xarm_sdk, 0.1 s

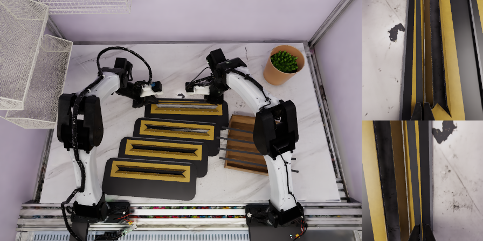R 439 -77 28, 2 26 -97, 100 -3 1, 7. L 430 136 17, -3 -70 -71, -100 1 3, 0. Camera 40 24 863, 34 0 -94, 2 -100 0
right.set_servo_cartesian([438.6, -76.7, 27.6, 179.5, -15.1, 88.5])
right.set_gripper_position(64)
left.set_servo_cartesian([430.1, 136.2, 17.3, 178.0, -44.4, -89.4])
left.set_gripper_position(0)

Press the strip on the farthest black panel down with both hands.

right.set_servo_cartesian([436.0, -77.8, 15.5, 180.8, -14.5, 88.1])
right.set_gripper_position(0)
left.set_servo_cartesian([422.1, 137.7, -4.6, 174.5, -42.2, -87.4])
